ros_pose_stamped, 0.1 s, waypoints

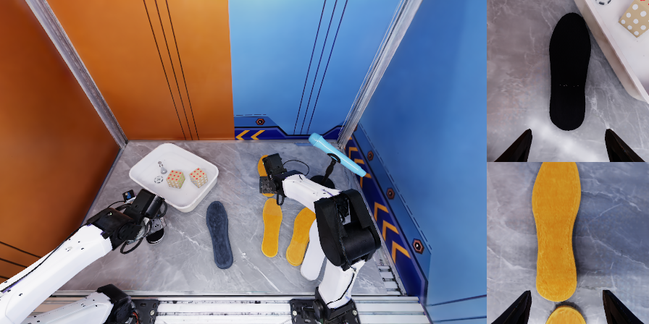R 429 -184 65, 54 -2 -84, -1 -100 2, 68. L 236 265 118, 44 26 -86, 51 -86 0, 76. Camera -61 -64 788, 65 0 -76, 0 -100 -1
right_pose: {position: {x: 0.4292, y: -0.1836, z: 0.0654}, orientation: {x: 0.960, y: -0.001, z: 0.280, w: 0.012}}
right_gripper: {position: 0.0679}
left_pose: {position: {x: 0.2362, y: 0.2653, z: 0.1183}, orientation: {x: -0.930, y: -0.255, z: -0.256, w: 0.072}}
left_gripper: {position: 0.0759}

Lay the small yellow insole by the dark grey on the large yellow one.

right_pose: {position: {x: 0.4448, y: -0.1776, z: 0.0693}, orientation: {x: 0.958, y: 0.001, z: 0.287, w: 0.005}}
right_gripper: {position: 0.0692}
left_pose: {position: {x: 0.2361, y: 0.2661, z: 0.1173}, orientation: {x: -0.929, y: -0.258, z: -0.256, w: 0.073}}
left_gripper: {position: 0.0770}
